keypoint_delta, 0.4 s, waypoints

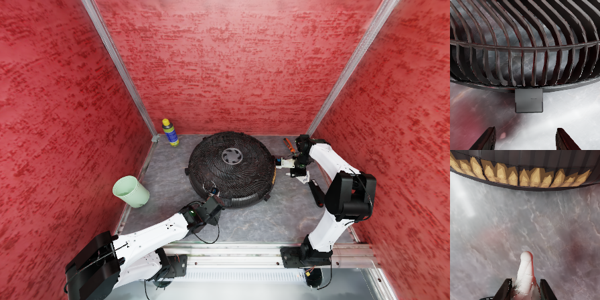R 374 693 404, 0 100 2, 27 -2 96, 21. L -55 737 223, 17 88 45, 94 -1 -34, 50. Camera 797, 1 77 63, 100 -1 0

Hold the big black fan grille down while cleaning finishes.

R501500500504499519494500479 L501492499492503503491499499
